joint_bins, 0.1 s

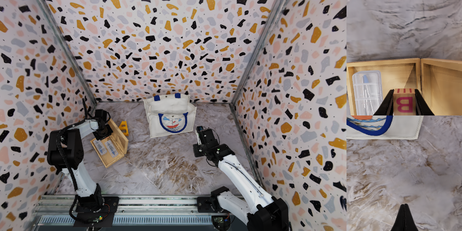R joints 22 58 46 -44 6 9, 251 -219 154, 56 11 -82, 21 -98 0, 0. L joints 5 107 68 -34 -12 -32, 392 373 44, 29 23 -93, 63 -78 0, 27. Camera -148 -63 884, 65 -1 -76, 0 -100 2

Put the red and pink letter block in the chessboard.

128 128 128 128 128 128 0 128 128 128 128 128 128 57
